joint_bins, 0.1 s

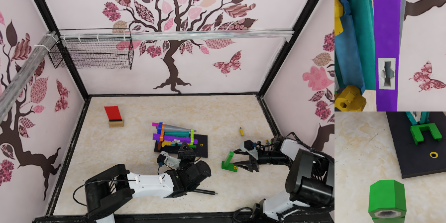R joints -25 91 48 -62 -59 -106, 246 -261 101, 25 83 -50, 96 -29 -2, 56. L joints -71 100 54 11 -65 -117, 275 -18 160, 97 -1 -23, 23 -10 97, 28. Camera -126 64 894, 64 -1 -77, -3 -100 0

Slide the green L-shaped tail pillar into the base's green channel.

132 127 125 135 128 134 163 128 128 128 128 128 128 80
